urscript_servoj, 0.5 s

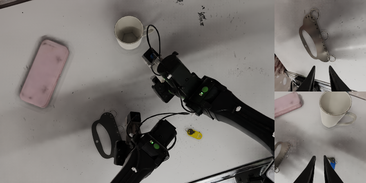R joints 33 100 68 -23 0 5, 371 -60 110, 47 32 -83, 49 -87 -6, 23. L joints -56 107 69 -64 -17 -38, 192 98 52, 14 35 -93, -33 -87 -37, 33. Camera 189 55 1197, 14 -4 -99, -29 -96 0
servoj([0.5720, 1.7496, 1.1876, -0.4056, -0.0024, 0.0813]) # right
rq_move(193) # right
servoj([-0.9845, 1.8719, 1.2025, -1.1187, -0.3028, -0.6669]) # left
rq_move(163) # left

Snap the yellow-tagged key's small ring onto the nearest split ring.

servoj([0.5934, 1.4501, 0.7999, -0.1888, -0.0388, 0.1287]) # right
rq_move(195) # right
servoj([-0.9845, 1.8718, 1.2025, -1.1187, -0.3028, -0.6657]) # left
rq_move(161) # left
